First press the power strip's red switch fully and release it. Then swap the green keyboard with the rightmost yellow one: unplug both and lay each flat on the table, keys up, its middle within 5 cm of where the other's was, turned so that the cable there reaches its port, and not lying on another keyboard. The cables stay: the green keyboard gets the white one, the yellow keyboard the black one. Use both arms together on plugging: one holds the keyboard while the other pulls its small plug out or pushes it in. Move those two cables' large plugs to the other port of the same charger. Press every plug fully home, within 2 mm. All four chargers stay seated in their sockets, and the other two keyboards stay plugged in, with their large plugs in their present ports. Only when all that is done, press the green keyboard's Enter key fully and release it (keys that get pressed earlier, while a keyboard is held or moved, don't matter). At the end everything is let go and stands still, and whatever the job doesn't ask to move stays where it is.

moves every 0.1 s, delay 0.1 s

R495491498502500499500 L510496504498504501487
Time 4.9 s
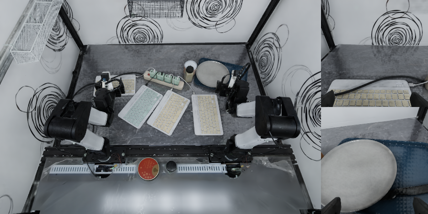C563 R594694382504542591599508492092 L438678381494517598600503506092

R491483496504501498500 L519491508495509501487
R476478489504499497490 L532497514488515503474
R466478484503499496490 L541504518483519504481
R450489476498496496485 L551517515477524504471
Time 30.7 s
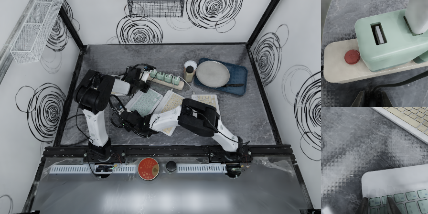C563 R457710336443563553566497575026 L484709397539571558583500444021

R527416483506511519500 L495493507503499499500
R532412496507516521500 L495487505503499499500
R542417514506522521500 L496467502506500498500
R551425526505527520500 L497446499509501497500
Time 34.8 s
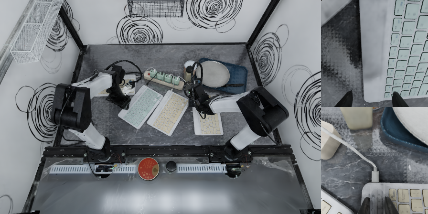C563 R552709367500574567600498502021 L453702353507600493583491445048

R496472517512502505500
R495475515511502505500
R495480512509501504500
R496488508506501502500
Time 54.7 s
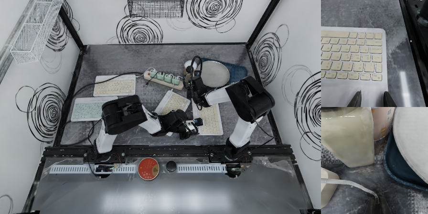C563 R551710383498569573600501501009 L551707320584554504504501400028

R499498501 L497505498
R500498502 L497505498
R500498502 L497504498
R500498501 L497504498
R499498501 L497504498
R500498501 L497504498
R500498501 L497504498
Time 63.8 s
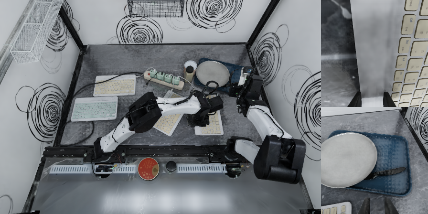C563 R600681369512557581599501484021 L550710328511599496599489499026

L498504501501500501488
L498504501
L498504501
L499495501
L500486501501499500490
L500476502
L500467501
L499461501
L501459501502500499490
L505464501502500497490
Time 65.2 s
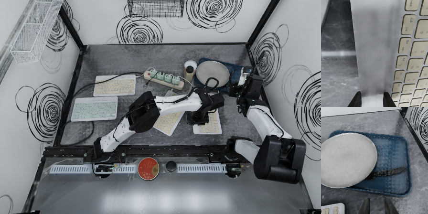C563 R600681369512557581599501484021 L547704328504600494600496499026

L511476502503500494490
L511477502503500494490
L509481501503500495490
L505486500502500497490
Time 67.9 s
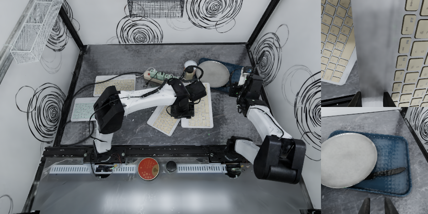C563 R600681369512557581599501484021 L527686330517599500598483492026

L436508505500517500490
L437506508501518499490
L437508510501519499490
L435512511500520500490
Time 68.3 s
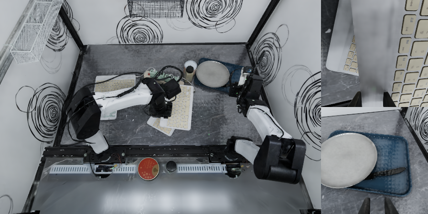C563 R600681369512557581599501484021 L503688332513599499597487482026

L435514512500522501490
L434515512499523501490
L436515514499524501490
L437516515499524501490
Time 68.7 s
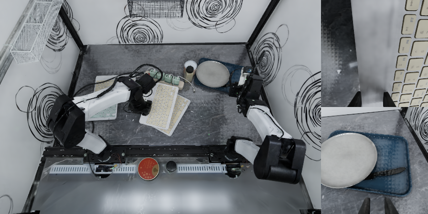C563 R600681369512557581599501484021 L479691338510599499595490470026

L444517516499524500490
L450519516499523499490
L465522514497520497490
L477527512495517496490
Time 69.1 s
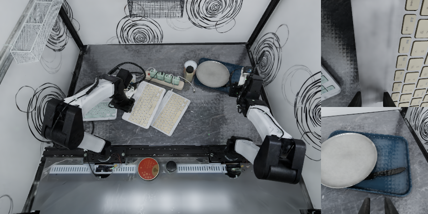C563 R600681369512557581599501484021 L459695345507600498591493458026

L489531508493514496490
L495531505492510496490
L501522502494507495490
L504515500495505495490
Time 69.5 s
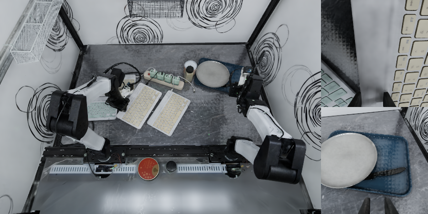C563 R600681369512557581599501484021 L452701348506600494586492450026

L506510498496503495490
L506508496496502495490
L506508495495502495490
L506509495495502495490
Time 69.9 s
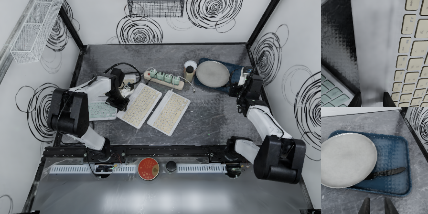C563 R600681369512557581599501484021 L452702350506600495585492448026

L505508495495501496490
L504505496497501497490
L503502497
L501500498
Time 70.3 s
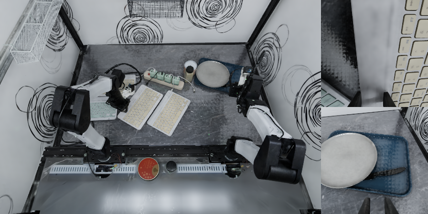C563 R600681369512557581599501484021 L453704349509599491584487447026

hold
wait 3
L500503500
L500507500500499499490
L501510500
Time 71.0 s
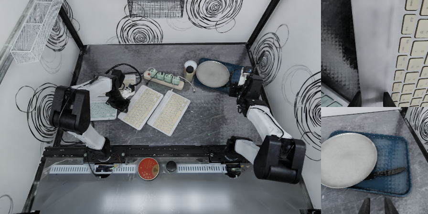C563 R600681369512557581599501484021 L454705348510599490584486447026

L501511501
L501512502
L501512502
L501508502
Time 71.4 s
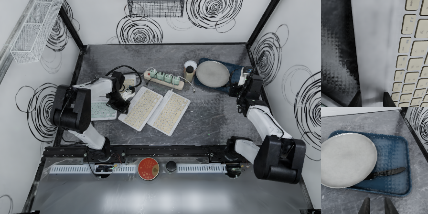C563 R600681369512557581599501484021 L454708348511599490584485448026

L501505503
L499502504
L497501504
L495501504
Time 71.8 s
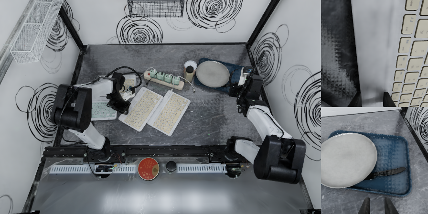C563 R600681369512557581599501484021 L453709348511599490584485448026

L495501505
L497500505
L499499505502501502490
L499500505502501503490
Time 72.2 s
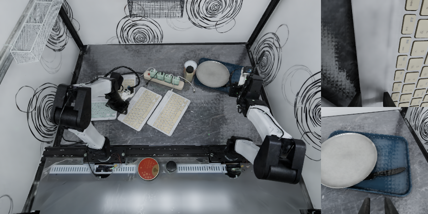C563 R600681369512557581599501484021 L452710348512599490584485449026

L499501505503501505490
L498501505503500504490
L498501505503500504490
L497499504502500504508
L496497503501500504500
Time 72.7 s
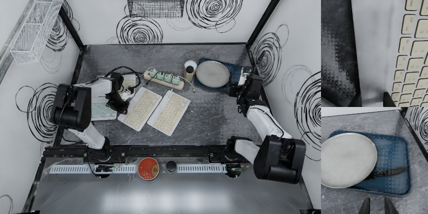C563 R600681369512557581599501484021 L452710348511599490584486448026

L495496504502500504514
L496496506502500503507
L496496506502500503500
L497496505502500503500
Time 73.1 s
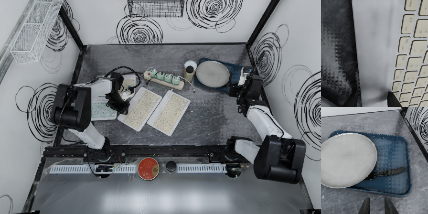C563 R600681369512557581599501484021 L452710348510599491584486448035

L497496506502500503500
L497496505502500503500
L497496506502500503500
L497496505502500503500
L497497503
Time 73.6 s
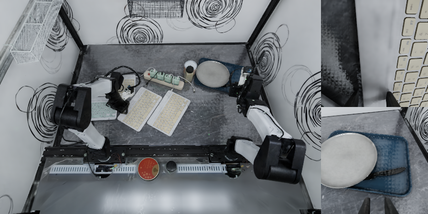C563 R600681369512557581599501484021 L452709349510599492584487448034

L498498500
L499499499
hold
hold
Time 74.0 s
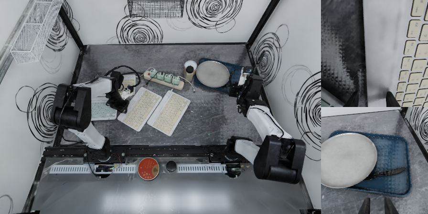C563 R600681369512557581599501484021 L451709350508599492585489448034

hold
hold
hold
hold
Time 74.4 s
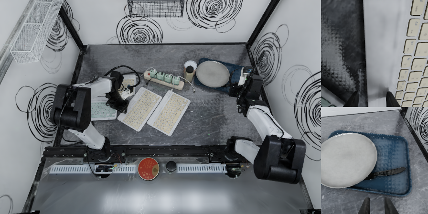C563 R600681369512557581599501484021 L451709350508599493585490448034

hold
L500497500
L500493501
L498480492495501501500
L497468482490501501500
R499497498501505498500 L503456506499501498500
R498494496502509495500 L509449531509501494500
